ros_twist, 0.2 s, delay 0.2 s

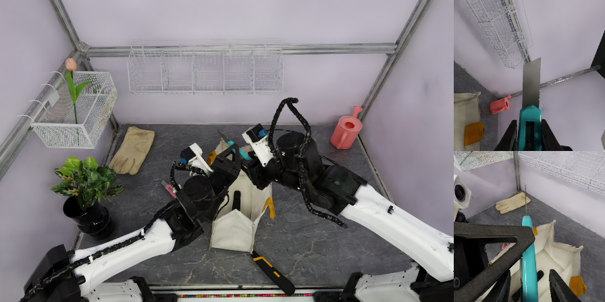R 288 2 335, 64 63 -45, 70 -71 0, 41. L 309 35 350, 91 -40 11, -23 -26 94, 24. Camera -115 59 866, 63 -1 -77, -1 -100 0

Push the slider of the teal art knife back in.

right_twist: {linear: {x: 0.048, y: -0.045, z: 0.007}, angular: {x: -0.01, y: -0.03, z: 0.00}}
right_gripper: {position: 0.016}
left_twist: {linear: {x: 0.000, y: 0.000, z: 0.001}, angular: {x: 0.00, y: 0.00, z: 0.00}}
left_gripper: {position: 0.000}
